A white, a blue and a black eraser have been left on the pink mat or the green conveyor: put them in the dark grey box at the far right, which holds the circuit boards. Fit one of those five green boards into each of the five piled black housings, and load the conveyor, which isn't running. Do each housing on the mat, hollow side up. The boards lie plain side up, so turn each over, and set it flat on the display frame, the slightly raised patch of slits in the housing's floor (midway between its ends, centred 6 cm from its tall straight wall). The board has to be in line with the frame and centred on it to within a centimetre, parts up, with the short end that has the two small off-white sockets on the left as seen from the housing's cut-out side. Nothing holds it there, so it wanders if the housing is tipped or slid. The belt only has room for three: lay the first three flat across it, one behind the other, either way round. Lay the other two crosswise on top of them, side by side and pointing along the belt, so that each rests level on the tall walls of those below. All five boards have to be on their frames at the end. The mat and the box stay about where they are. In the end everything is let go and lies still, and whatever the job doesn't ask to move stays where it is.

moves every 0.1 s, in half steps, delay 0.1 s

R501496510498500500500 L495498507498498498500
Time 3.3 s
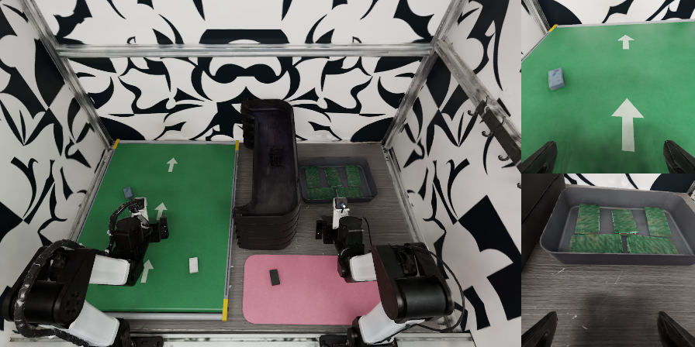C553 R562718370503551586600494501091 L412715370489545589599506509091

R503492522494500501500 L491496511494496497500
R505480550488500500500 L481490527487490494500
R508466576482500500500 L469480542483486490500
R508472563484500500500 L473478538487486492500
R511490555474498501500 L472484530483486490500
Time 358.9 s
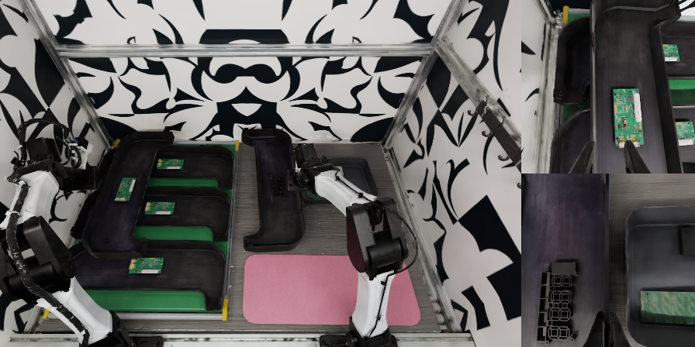C553 R534707400490583555600508506004 L379688388512579560599488496024

R541454456503458504497 L583478489528518480500
R527474448498454502497 L583478489528518480500
R522490437494450501497 L581476487530518480500
R521502433492452501497 L577478486526518482500
R523506428490452501497 L579474485528520480500
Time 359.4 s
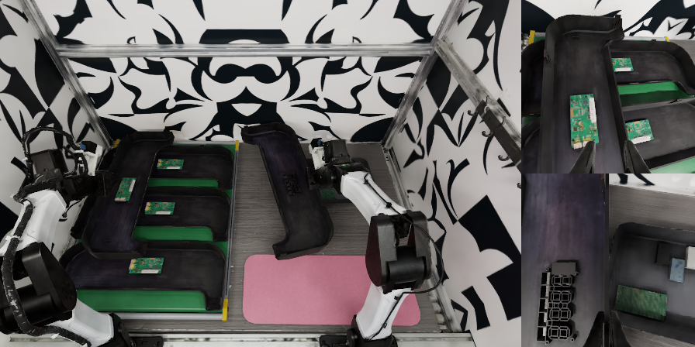C553 R544697396478580556596508527004 L395681383527565571596479483024

R520504427492452503497 L579470485530520480500
R515504429492454503497 L574478482526518480500
R512508422490452503497 L576474480528520480540
R507512418491450505497 L578468480530520480540
R505514417489452506497 L572472480526518482530
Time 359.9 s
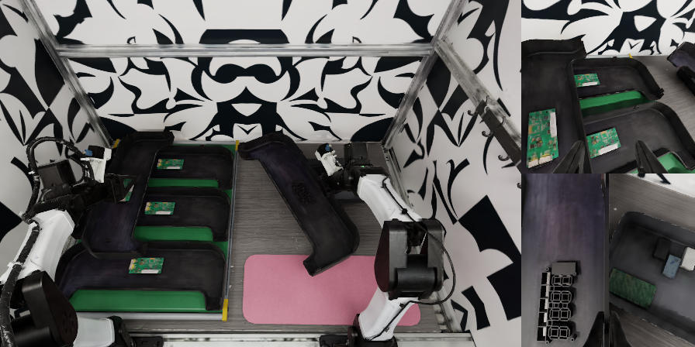C553 R550696389468580551588506547004 L409674378542549577591473468053

R502518411487452508497 L573468476528520482509
R500520407487450508497 L571464474528520480505
R498520407487452510497 L567472475526518480500
R495520402487452510497 L569468473526520480500
R491520398487452512497 L568466469528520482500
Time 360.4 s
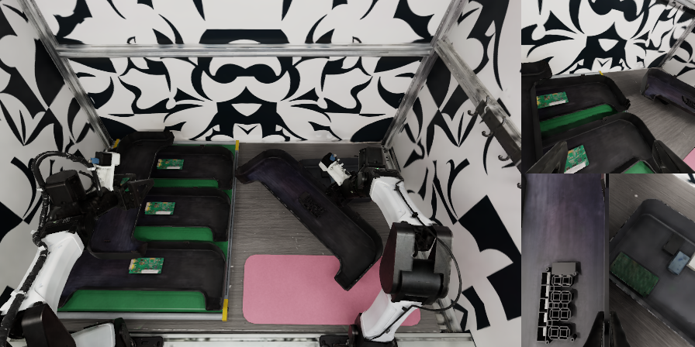C553 R555697381460581542575503566004 L423666371555530578583469453072

R487518399486454514497 L563468469526518482500
R484518393484452514497 L564464465528520482500
R481518388482452517497 L564462463528520482500
R477518386482456517497 L560466464526518484500
R471518377478456519497 L559464460526520484500
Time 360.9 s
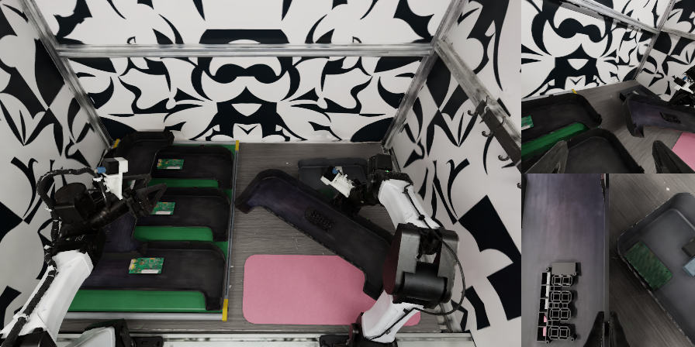C553 R557700372453582532557500582004 L436658364568511573572470438072

R466516369476456519497 L559462458528520482500
R465512374475460522497 L553468461524518483500
R460512364471460522497 L553466457526518482500
R455510359469462524497 L549462457526518482500
R455508359467466525497 L547464457526516482500
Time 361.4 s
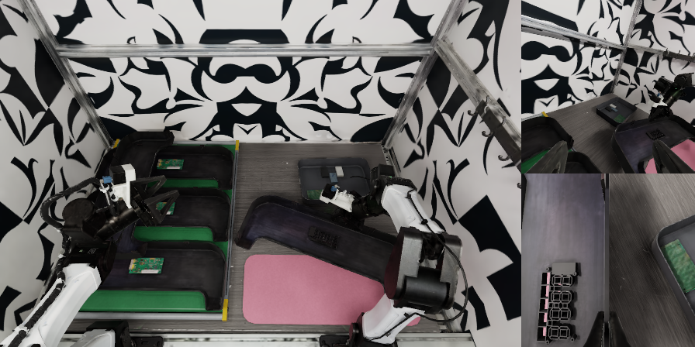C553 R556702360449584519536501593004 L448650355578493562559474423072

R460502380467476525497 L529476472519510487500
R459498390467480525497 L521484477515506488500
R460498394467484525497 L516488482511504490500
R459500390465484525497 L518494482509504491500
R459498392463486525497 L514496486507502491500
